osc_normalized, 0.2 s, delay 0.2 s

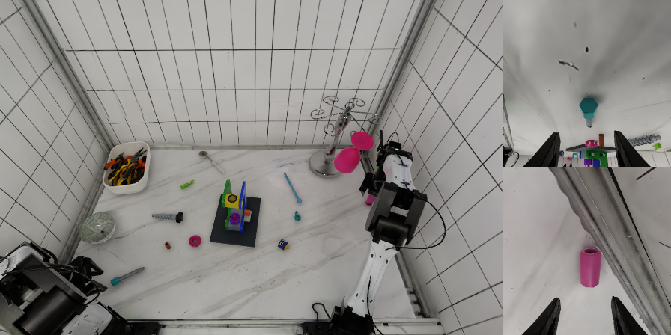R 436 -506 61, 10 -7 -99, -54 -84 1, 52. L 140 396 62, 20 -38 -90, 88 47 -1, 50. Camera -126 -65 893, 65 0 -76, 0 -100 -1

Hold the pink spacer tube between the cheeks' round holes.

[-0.001, 0.001, -0.003, 0.001, 0.000, -0.003, -0.13, 0.000, 0.000, 0.000, 0.000, 0.000, 0.000, -0.06]
